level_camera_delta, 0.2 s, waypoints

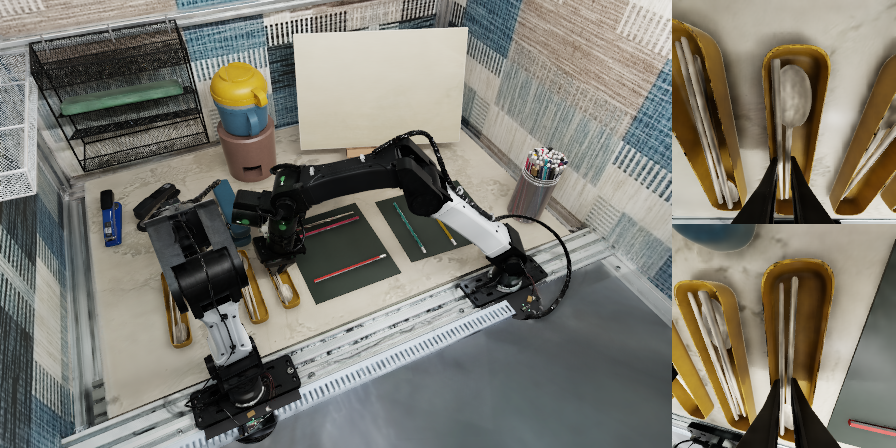R -135 828 612, -19 98 -4, 89 19 41, 13. L -276 826 543, 0 100 2, 92 -1 40, 13. Camera 851, 0 74 67, 100 0 0

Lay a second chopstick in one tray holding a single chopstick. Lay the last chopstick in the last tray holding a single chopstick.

R500496501500500500499 L500498499500500500499
